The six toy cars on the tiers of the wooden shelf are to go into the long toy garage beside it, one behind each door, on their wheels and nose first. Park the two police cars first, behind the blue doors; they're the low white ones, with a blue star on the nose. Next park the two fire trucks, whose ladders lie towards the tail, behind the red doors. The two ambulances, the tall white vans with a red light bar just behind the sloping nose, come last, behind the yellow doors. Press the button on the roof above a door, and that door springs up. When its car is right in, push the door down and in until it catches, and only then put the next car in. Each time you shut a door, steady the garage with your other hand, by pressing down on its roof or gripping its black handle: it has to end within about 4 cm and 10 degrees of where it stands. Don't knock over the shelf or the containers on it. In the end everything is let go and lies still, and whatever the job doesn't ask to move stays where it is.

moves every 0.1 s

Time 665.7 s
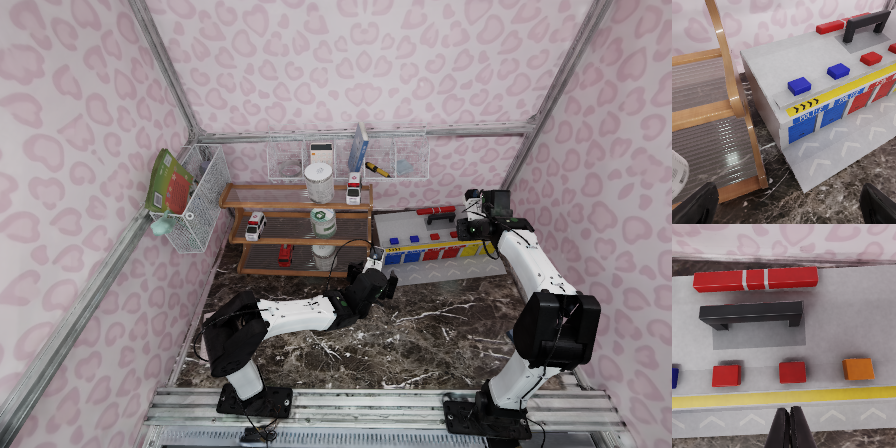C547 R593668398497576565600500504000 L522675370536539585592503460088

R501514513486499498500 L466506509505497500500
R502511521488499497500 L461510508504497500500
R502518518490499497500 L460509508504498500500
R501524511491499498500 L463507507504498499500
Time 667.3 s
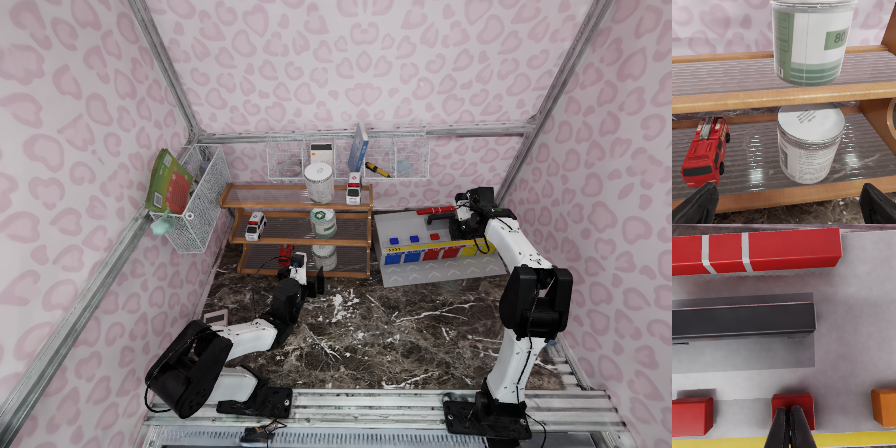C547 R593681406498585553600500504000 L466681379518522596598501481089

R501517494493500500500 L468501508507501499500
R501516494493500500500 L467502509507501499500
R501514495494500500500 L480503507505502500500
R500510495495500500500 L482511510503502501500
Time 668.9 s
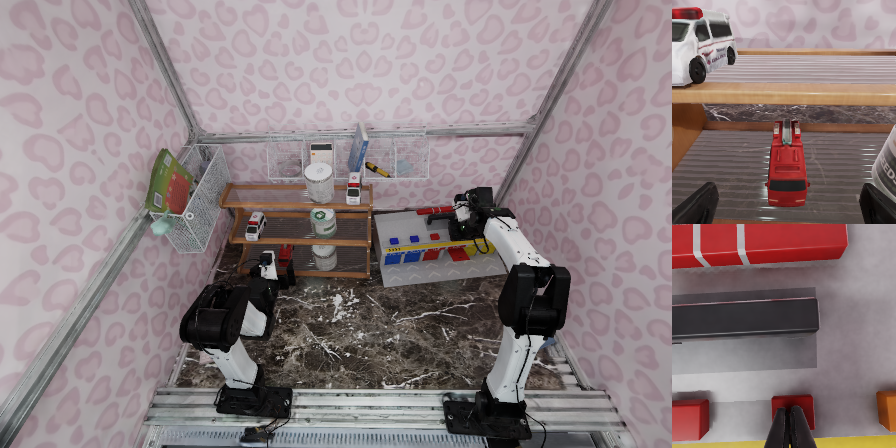C547 R593683406498586551600500504000 L441689390507514599600499493089

R500509496 L501512501496501501500
R500509496 L501511500496501501500
R500509496 L501512500496501501500
R500509496 L501512501496501501500
R500509496 L501511501496501501500
R499509496 L501512500496501501500
R499509496 L501512500496501501500
R500509496 L501511501497501501500
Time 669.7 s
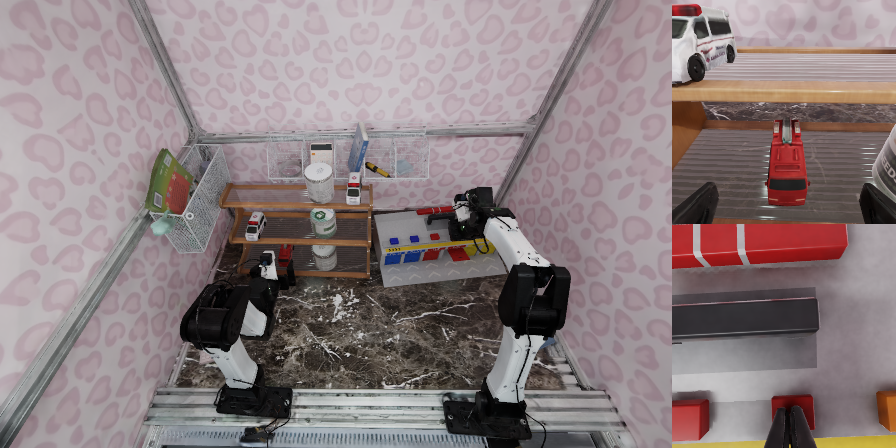C547 R593683406498586551600500504000 L441690390507514599600499493089

R500509496 L501510501497501501500
R500509496 L501508501
R500509496 L500503501
R500509496 L500500501
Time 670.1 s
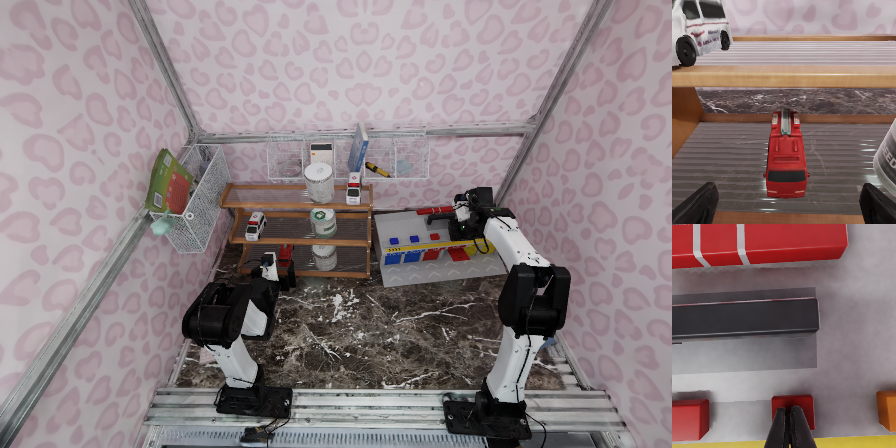C547 R593683406498586551600500504000 L441692390507517598600500493089

R500509496
R500509496
R500509496
R500509496
R500509496
R500509496
R500494496 L500505510500499500483
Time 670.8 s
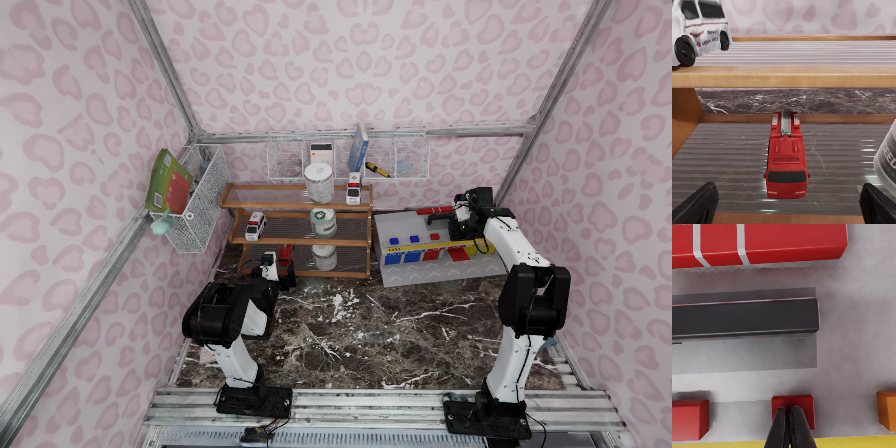C547 R593683406498586551600501504000 L441692391508517598600500492085

R500479495498500500500 L501510520500499500483
R500465495499500500500 L501515527501498500490
R500452495502500500500 L501515528502498499500
R501458498504500499500 L501514524503498499500
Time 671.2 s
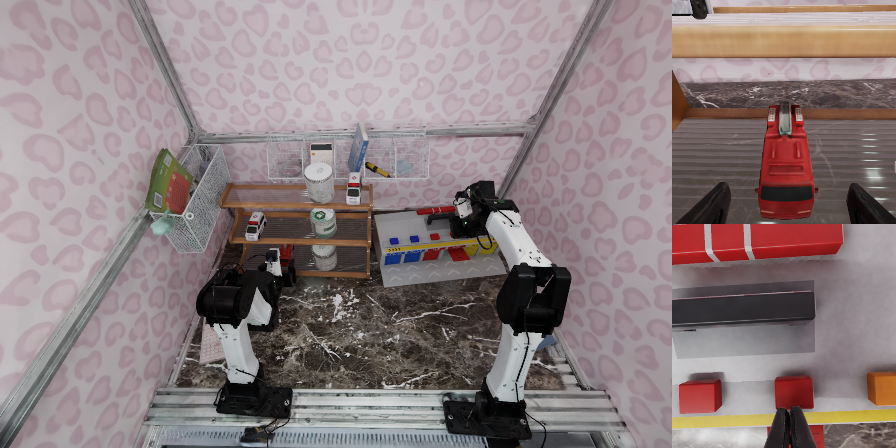C547 R593678403497589545600501504000 L442700399507520598600500492072

R501468502506500499500 L501513521504498499500
R500478504506500499500 L501509515504498499500
R501479507508500499500 L500507511504498499500
R501477510509500499500 L500499506504499499490
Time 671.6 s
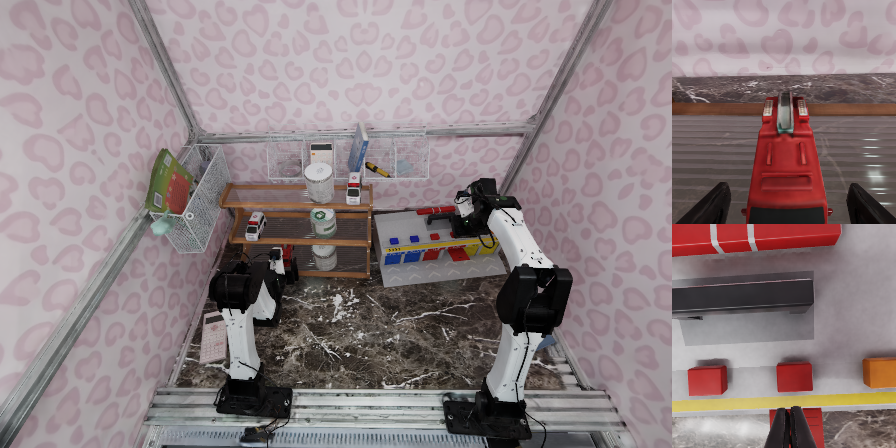C547 R593677401497590543600502503000 L442706404507520598600500493070

R502476511510500499500 L500495503504499499490
R501477511510500499500 L500494501503499499494
R501478510509500499500 L500495500503498499500
R500480507508500499500 L500496500
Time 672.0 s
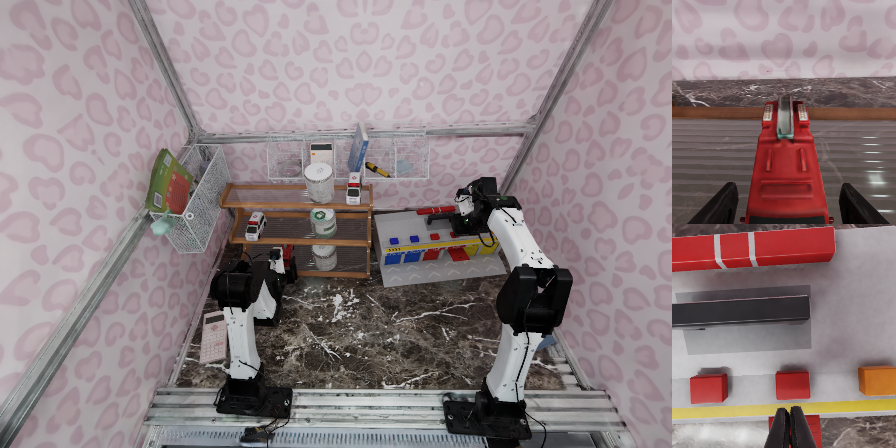C547 R593675404498589546600501503000 L442705405507518598600500493063

R500482504506500500500 L500497500
R500486501504500500500 L499498499501499500489
R500491499 L499499499500499500489
R500496499 L500500499500500500493
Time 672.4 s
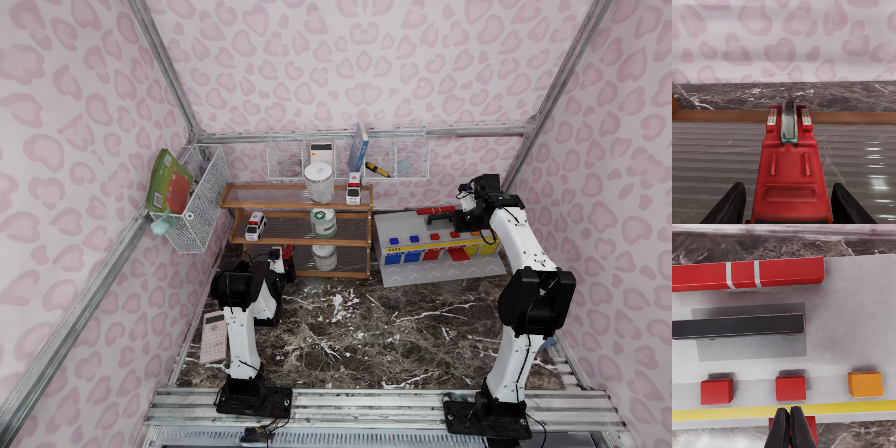C547 R593671405498586550600500503000 L441704405506517598600500494052

hold
R500502499
R499503499
R499503499 L500501499499500500460
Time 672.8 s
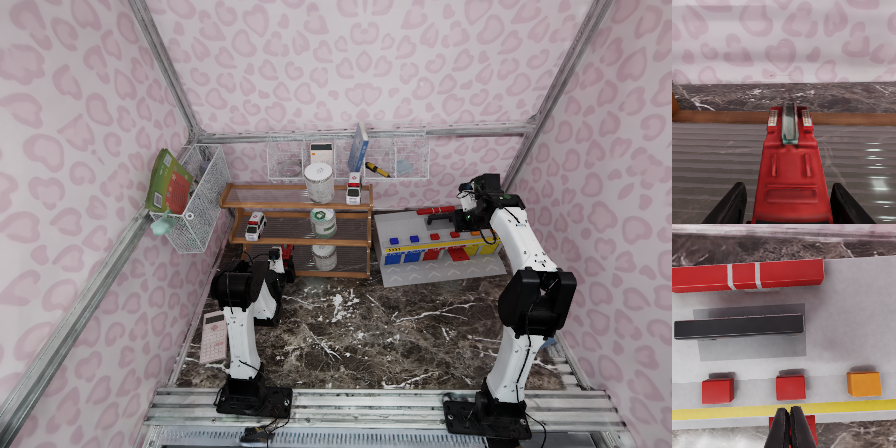C547 R593671404498586551600500503000 L441704405506516599600500494047

R500503499 L500501499499500500460
R500503499 L500501499499500500460
R500503499 L500501499499500500460
R500503499 L500501499499500500460
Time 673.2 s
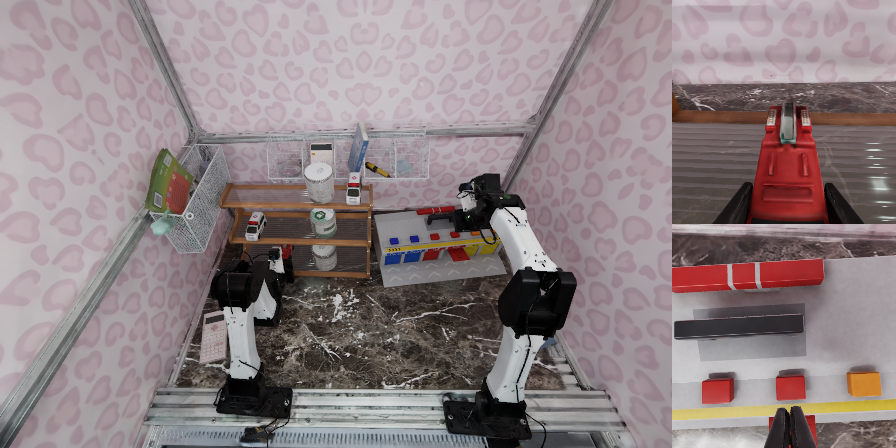C547 R593671404498586551600500503000 L441704405506516599600500494042

R496503487501492503540 L500499488495500500490
R493503474504485505540 L499497476491500500490
R491499463506480507540 L498491465491500501490
R491490463510479508540 L498488462493500500490
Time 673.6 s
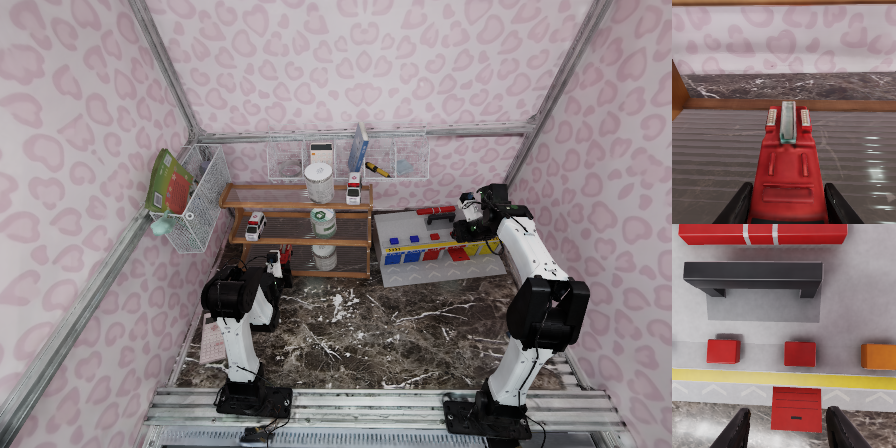C547 R593673395489586550599504514055 L441702397505523597600500494042

R490485472512480508540 L499486466496500500490
R486489472511479509524 L499485466
R483493470510478509508 L500482465498500500490
R483497472508480509500 L500484469
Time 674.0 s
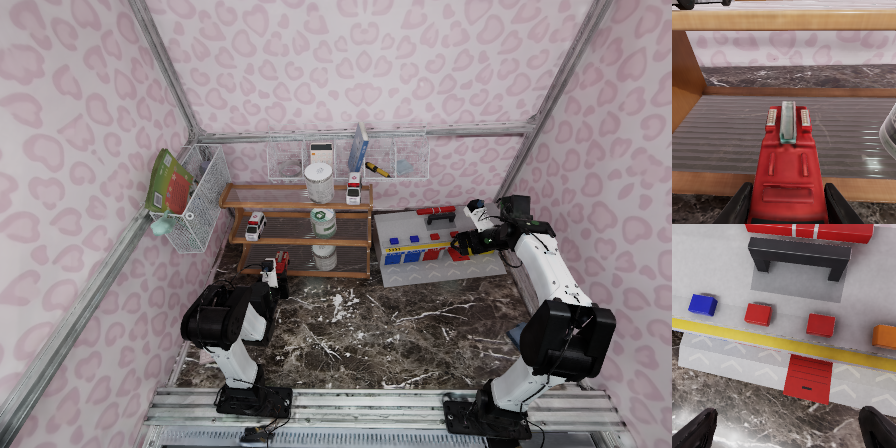C547 R592669386477580555596508529088 L440699386505526596600500495042

R478496469509479510500 L500484470
R473495467511477511500 L499488469
R477498475508481509500 L500495476497500500490
R472497477509480509500 L499494478497499500490
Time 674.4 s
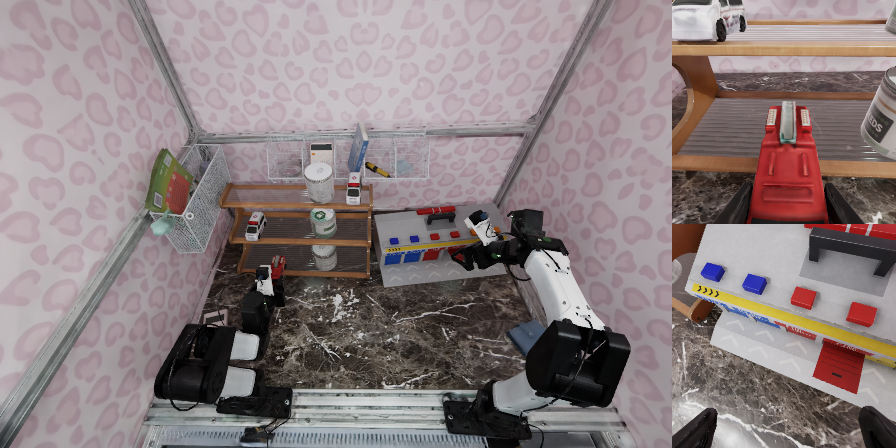C547 R587667375460572557588511547088 L439691375505524597600500495042

R466497477510479510500 L499496478496499501490
R458502471509477511500 L503496474496501501490
R453501472509477511500 L508494475497503500490
R460498480509481510500 L509500481496504500490
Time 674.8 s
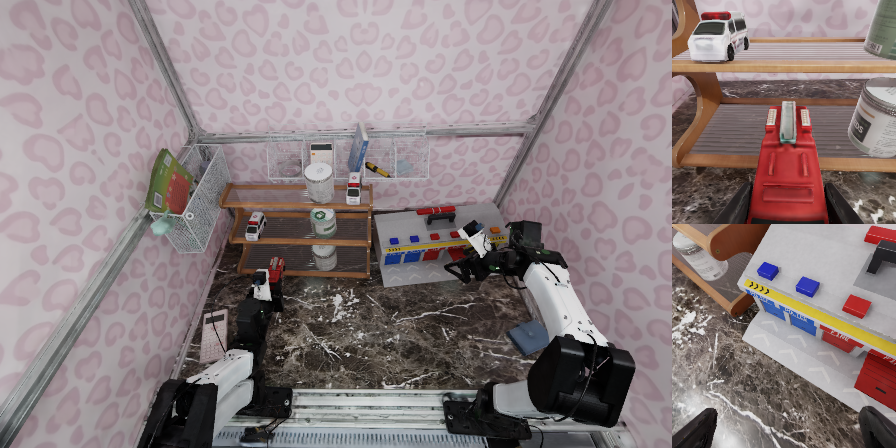C547 R577667367446564554577513563088 L440685369507520598600500493042

R457500481509480510500 L515500483496509501490
R457501479509480511500 L521496483498515501490
R463501482507483510500 L522494486499515501490
R462500480507482510500 L525487488501519501490
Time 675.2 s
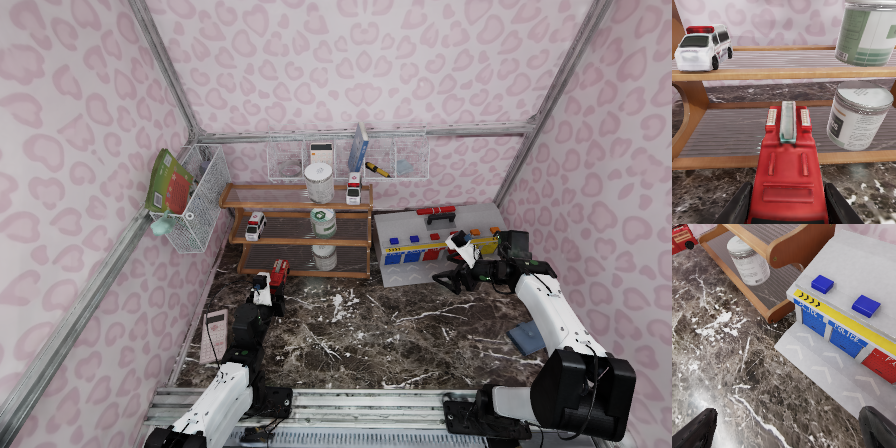C547 R567667362434557549566512574088 L443682364514519597599499486042

R460499479508481510500 L525484490502521501490
R465501481507483509500 L523483493503519501490
R463501479507482510500 L526480493504520501490
R461500478508481511500 L531480492504523501490
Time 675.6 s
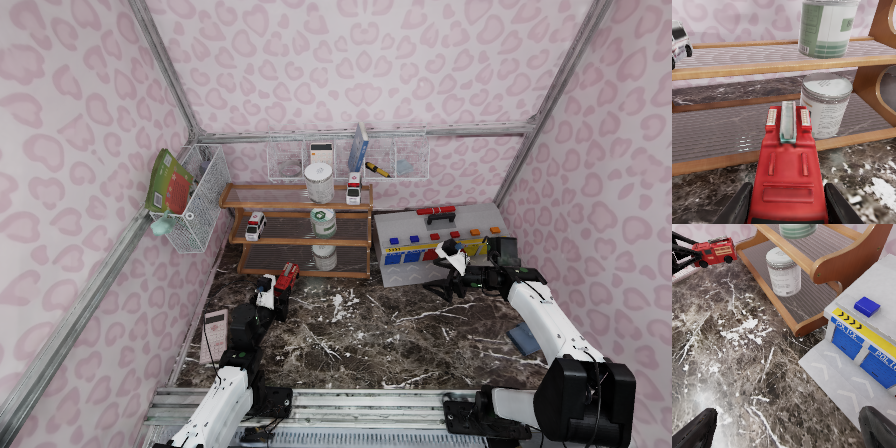C547 R556668357423549541551509585088 L450682361532521592594498467042

R465501480506483510500 L527480494504520500490
R463500478506482510500 L528478493506521500490
R463499478507482510500 L530475493507523500490
R467500479505484509500 L526475494508520500490
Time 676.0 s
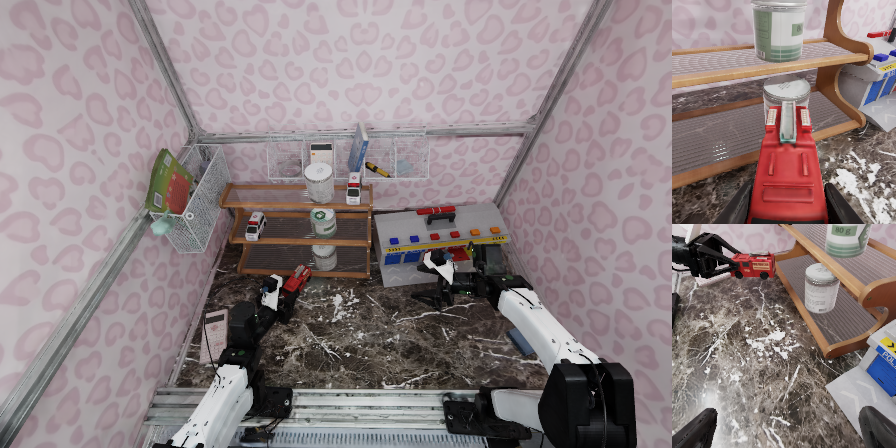C547 R545668351414541530536506593088 L458681359549521585587497450042

R465500477505483510500 L528473493508521500490
R464500477505483511500 L531470491510523500490
R468501478503485510500 L528469492511521500490
R468505477501484509500 L530471492510523499490
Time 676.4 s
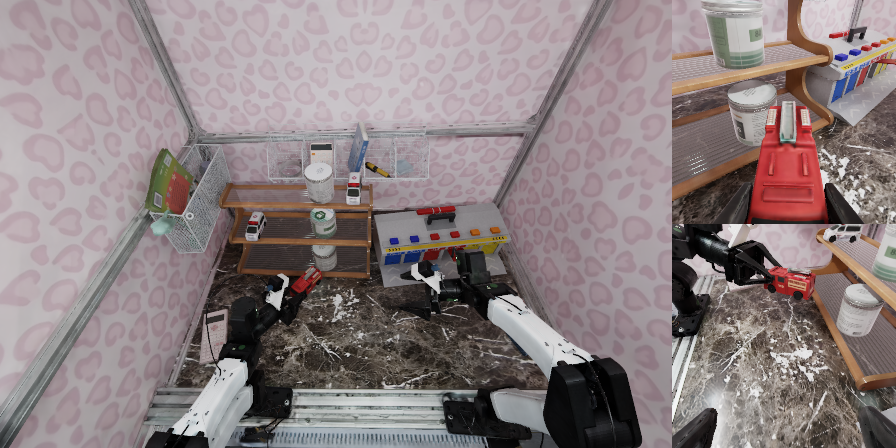C547 R535669345408534519521502598088 L464679357563520575577496436042

R468508477499484508500 L532473489510525499490
R475510480498487506500 L528474491509521499490
R485505488497492504500 L530473489510523499490
R497497497498497503500 L532473488510525499490
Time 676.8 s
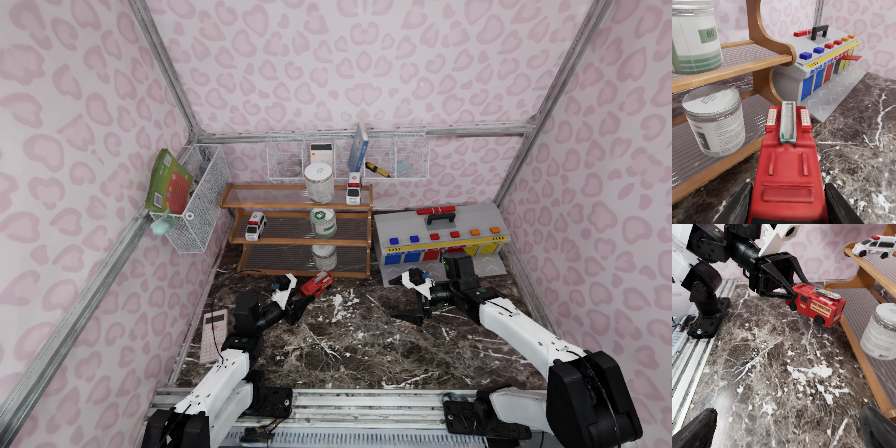C547 R528669341405530510510499599088 L471679354576520562564495423042

R499497499498498502500 L536472487510529499490
R499498498498498502500 L537473486510530499490
R499498498498498502500 L537476484509531499490
R499498498497498502500 L537476483509531498490
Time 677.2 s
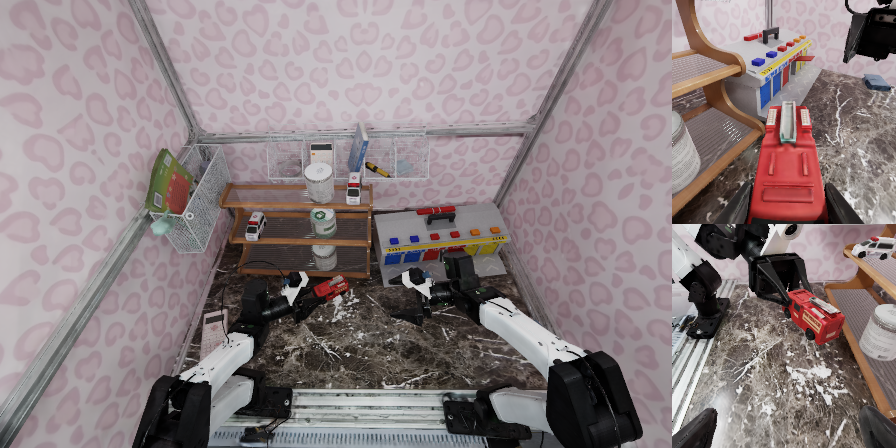C547 R528669341405530510510499599088 L482676351590520540542494409042

R499498498497498502500 L537479482507531498490
R499498498497498502500 L536483482505531498490
R500499498497498502500 L535484486504528498490
R500501498497499501500 L534486490504525498490
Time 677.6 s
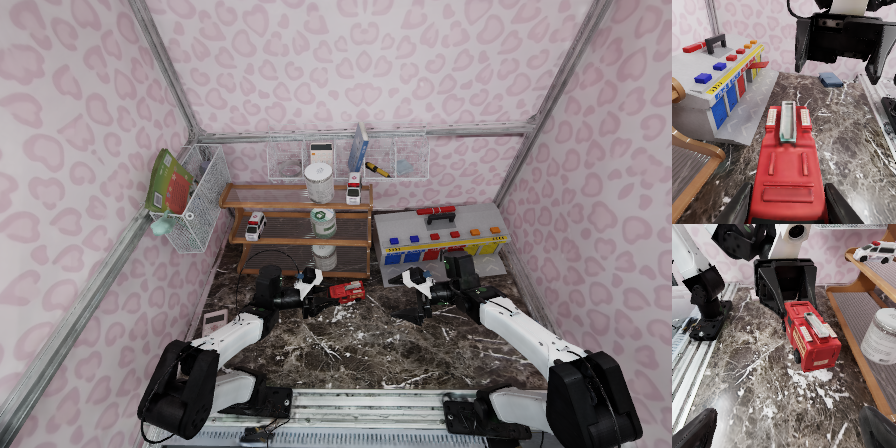C547 R527668341405529509509499600088 L493674348597519515516495402042

R500502499 L535487491504520497490
R500503500 L535487490504515497490
R500503500 L532487491505511497490
L522485496506507496490
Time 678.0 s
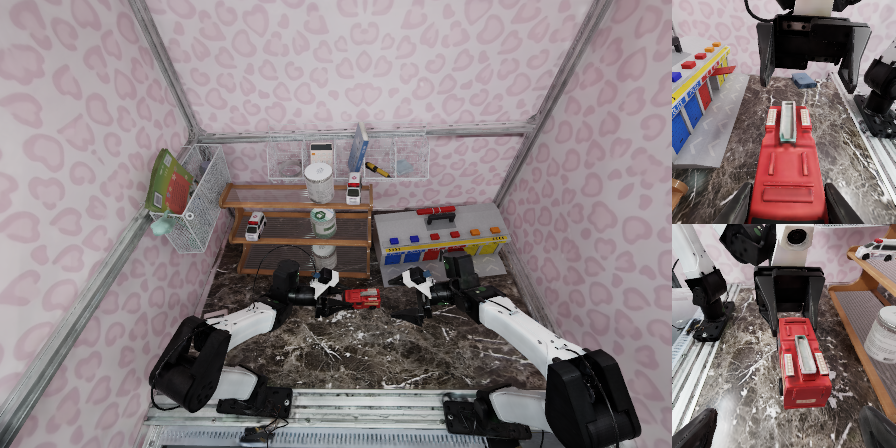C547 R527669340405529508509501600088 L503674344598518500501494400042

L518486500505505497490
L516489501504504497490
L517490499503504498490
L515491500503504498490
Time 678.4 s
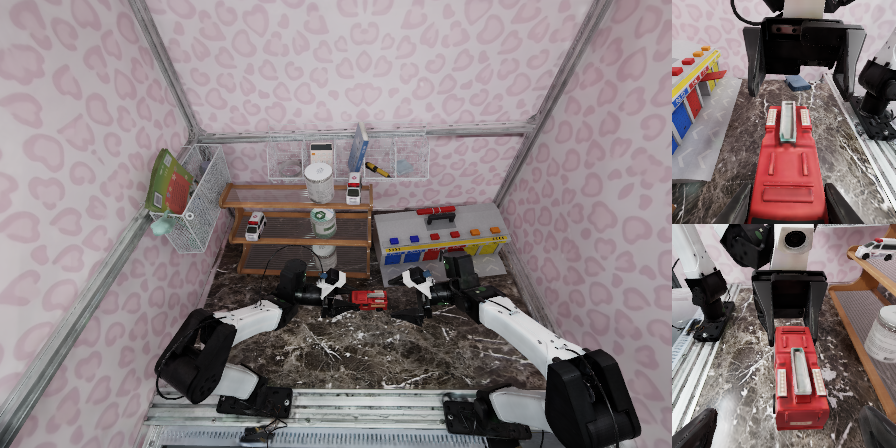C547 R527669340405529508509501600088 L507674343598518496497495400042

L513490500503503498490
L512490501503503498490
L512490500503503498490
L512491500503504498490
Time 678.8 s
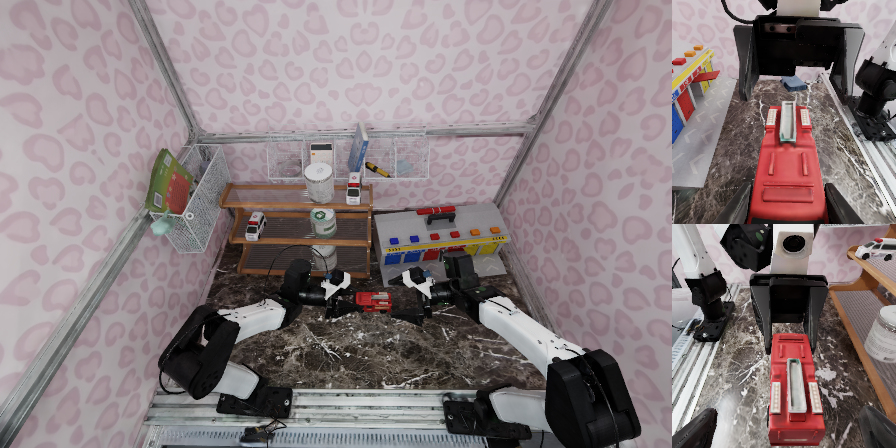C547 R527669340405529508509501600088 L509674342598518494495494400042

L510490502503503498490
L507490503504502497490
L505489503504502497490
L504490502504502497490
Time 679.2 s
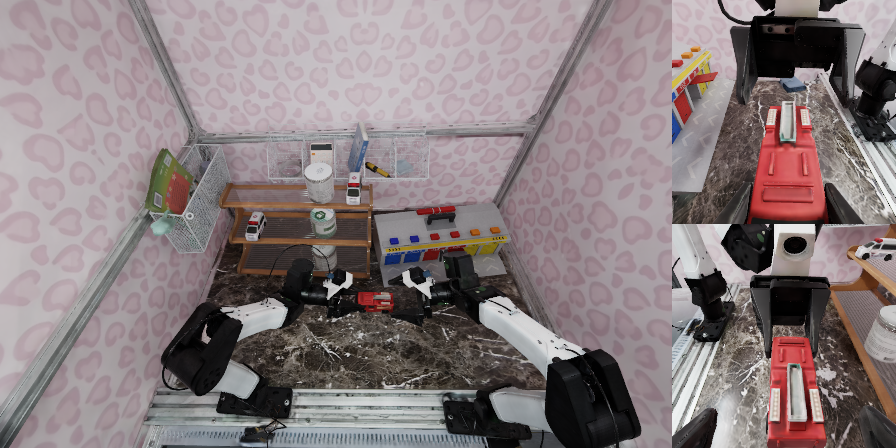C547 R527669340405529508509501600088 L511674342598518493494495400042

L504490502503502498490
L504490502503502498490
L503491501503502498490
L502495499
